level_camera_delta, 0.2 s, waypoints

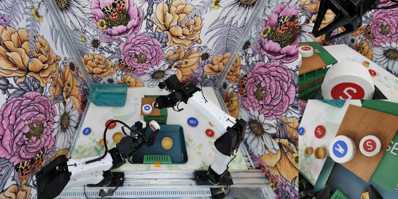R 48 623 471, -53 81 26, 82 40 41, 51. L 10 656 341, 71 0 71, 68 -25 -69, 63. Camera 886, -1 77 64, 100 2 0

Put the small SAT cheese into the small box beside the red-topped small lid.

R504516518512503478499 L500500500500500500489
